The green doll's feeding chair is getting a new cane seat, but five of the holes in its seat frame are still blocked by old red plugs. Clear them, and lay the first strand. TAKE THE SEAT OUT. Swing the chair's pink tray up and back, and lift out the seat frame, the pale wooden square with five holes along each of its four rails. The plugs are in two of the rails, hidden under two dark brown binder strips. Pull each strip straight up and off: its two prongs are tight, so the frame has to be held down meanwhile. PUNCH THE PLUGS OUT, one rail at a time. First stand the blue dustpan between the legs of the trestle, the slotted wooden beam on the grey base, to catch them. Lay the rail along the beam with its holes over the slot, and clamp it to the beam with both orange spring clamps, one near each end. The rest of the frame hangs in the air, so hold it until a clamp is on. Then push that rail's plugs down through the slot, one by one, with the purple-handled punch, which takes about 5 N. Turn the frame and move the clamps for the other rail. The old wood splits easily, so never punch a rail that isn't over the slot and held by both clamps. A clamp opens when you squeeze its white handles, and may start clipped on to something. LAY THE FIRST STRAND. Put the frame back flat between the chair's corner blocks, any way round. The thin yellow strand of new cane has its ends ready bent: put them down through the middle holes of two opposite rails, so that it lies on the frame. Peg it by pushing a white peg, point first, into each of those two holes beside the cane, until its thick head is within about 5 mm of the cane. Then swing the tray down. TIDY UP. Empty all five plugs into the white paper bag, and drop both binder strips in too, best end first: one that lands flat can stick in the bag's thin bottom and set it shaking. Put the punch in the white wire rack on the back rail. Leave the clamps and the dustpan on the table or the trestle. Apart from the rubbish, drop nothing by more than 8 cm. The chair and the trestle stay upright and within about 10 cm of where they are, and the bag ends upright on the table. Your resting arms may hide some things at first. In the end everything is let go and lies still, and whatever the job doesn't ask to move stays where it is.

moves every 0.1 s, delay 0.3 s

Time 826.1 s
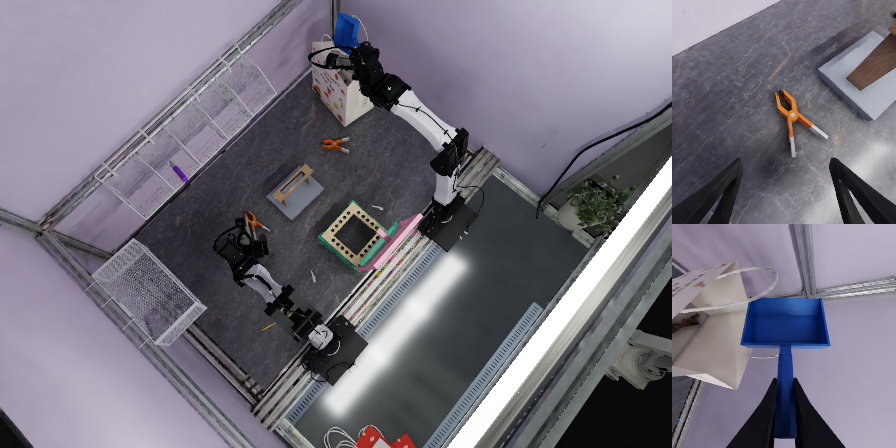C575 R527778467492538592521410539015 L430856334491575565599501512084

R494503509489508545490
R494503507490507543490
R494501505491507540490
R494500504493505531490
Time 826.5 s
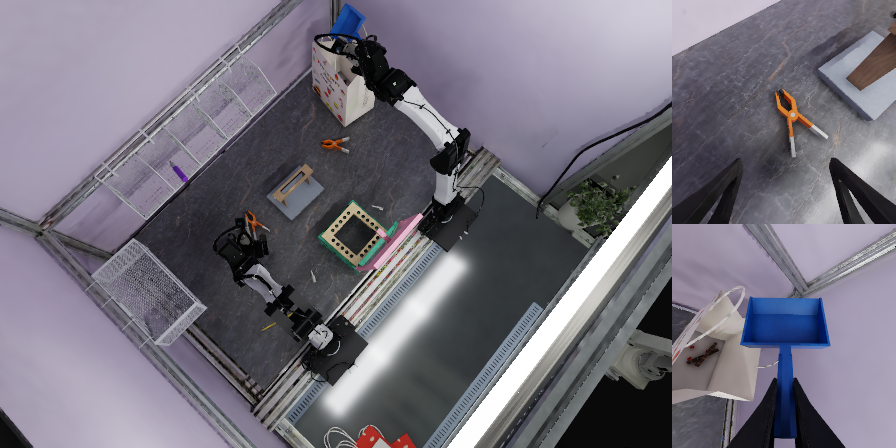C575 R527779468484540590559431542015 L430856334491575565599501512084

R496498503496503524490
R498496503498501516490
R499496503499500510490
R500493503500500507490
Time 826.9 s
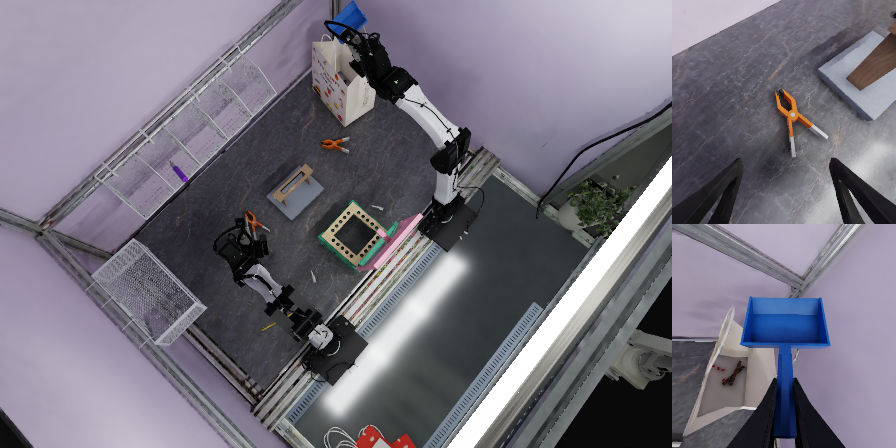C575 R526781468479541589576450541015 L430856334491575565599501512084

R500492502501500506490
R500492502501500505490
R500492502501500504490
R501493501
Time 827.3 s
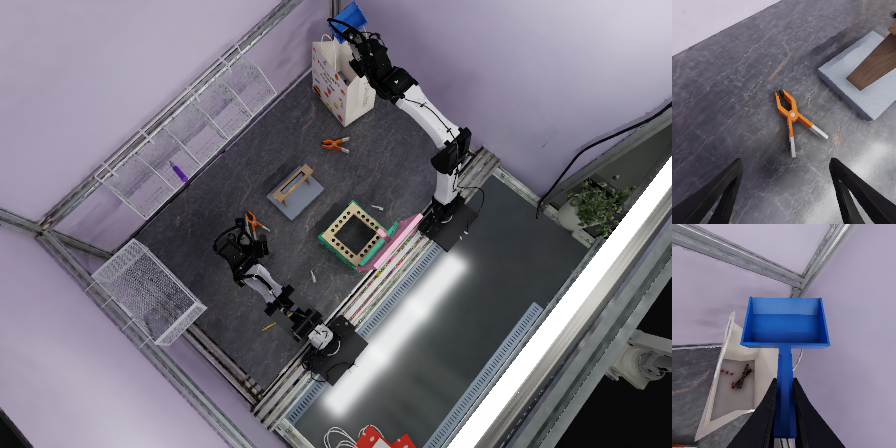C575 R525782468477541588580456541015 L430856334491575565599501512084

R501494501
R500494500
R500494500
R500495500
